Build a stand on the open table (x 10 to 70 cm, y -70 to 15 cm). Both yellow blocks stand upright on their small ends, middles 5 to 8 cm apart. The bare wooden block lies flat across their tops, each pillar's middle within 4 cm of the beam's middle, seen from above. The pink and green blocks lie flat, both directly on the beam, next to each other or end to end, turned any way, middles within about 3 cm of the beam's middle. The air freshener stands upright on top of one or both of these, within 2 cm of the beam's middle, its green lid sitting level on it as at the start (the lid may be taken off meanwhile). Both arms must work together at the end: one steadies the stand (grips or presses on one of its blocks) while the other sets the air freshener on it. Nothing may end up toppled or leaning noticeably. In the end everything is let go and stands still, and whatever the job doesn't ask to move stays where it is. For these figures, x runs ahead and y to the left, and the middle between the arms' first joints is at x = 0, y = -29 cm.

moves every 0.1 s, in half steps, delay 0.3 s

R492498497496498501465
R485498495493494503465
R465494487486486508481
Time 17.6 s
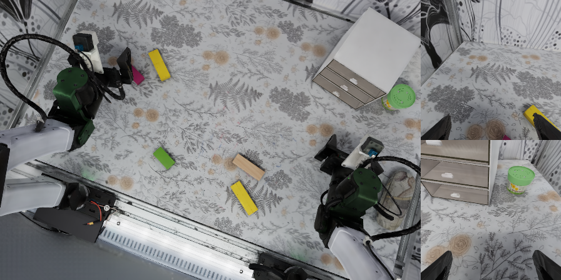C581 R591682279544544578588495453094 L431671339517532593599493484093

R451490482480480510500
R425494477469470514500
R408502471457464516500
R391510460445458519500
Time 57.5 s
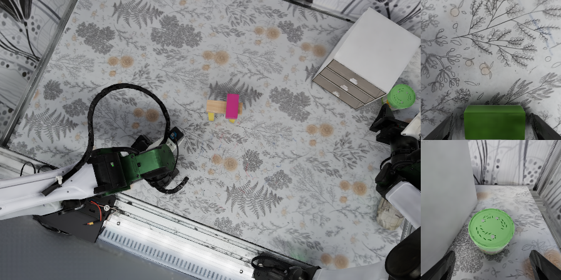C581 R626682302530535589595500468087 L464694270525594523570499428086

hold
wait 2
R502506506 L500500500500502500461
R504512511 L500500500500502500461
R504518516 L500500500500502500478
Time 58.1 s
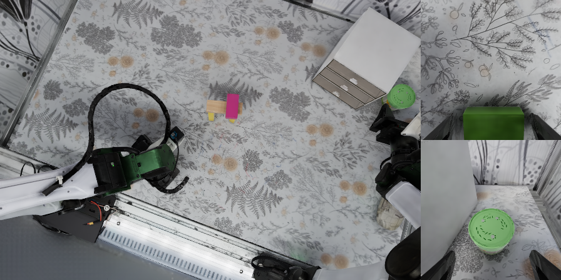C581 R626682302530535589595500468087 L464694271525594523570499428086

R505524519 L500500500500502500489
R509524524 L500500500500502500489
R514516527 L500500500500502500489
R518512525505504496500 L500482500500506500490
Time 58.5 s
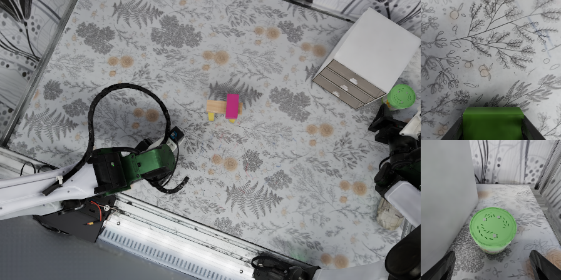C581 R626684302529536589595500468087 L465694271525594523570499428059

R520512525505504496500 L500464500500510500490
R519516523503504497500 L508422503500520500490
R519516523 L519384510499530498490
R517512521503504497500 L542358527499546496490
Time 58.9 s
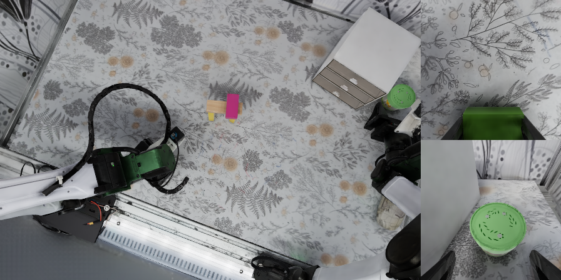C581 R625688305528537589595500469087 L464694271525594523569499427060

R516512520503504497500 L550356535498558501490
R515510518504504499500 L563386547498570507490
R517508517504504499500 L578416554497578510490
R516508515504504499500 L592450563495582510490
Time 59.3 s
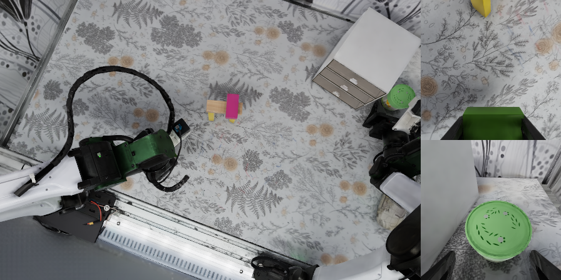C581 R626690306528537589595500469087 L469680274530593522561499421060

R515506516504504499500 L603464568497584508490
R513506512 L600472561497578503490
R513504512 L592476551496572500490
R512502510 L564486529495556498490
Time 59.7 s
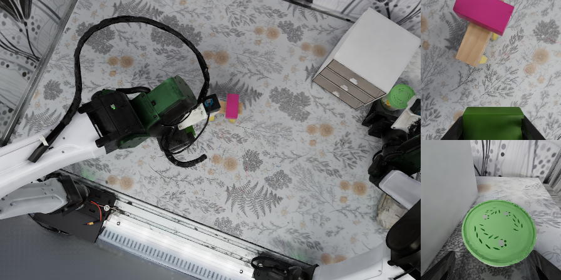C581 R627692308528536589595500469087 L485663290533594512531501405060

R512500510 L542496514493542498490
R512502510 L516498496493528498490
R512502508 L508494488493518498490
R511502507 L505490490492510497490
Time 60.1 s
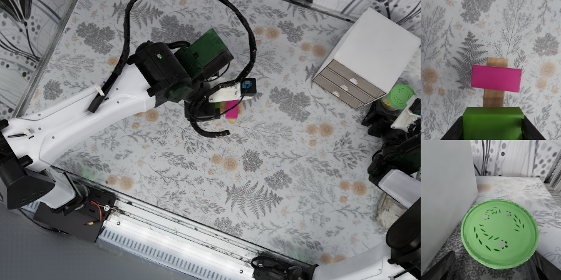C581 R627692308528536589595500470087 L501661302534594504504503400060

R508500503 L507488491494506496490
R505498502 L508488493494504496490
L509488495494502496490
L507492495494502496490
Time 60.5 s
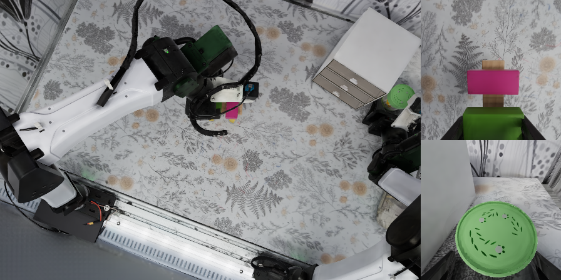C581 R628693309530535589595500468087 L502662302532595500493502400060

L503496497
hold
hold
hold
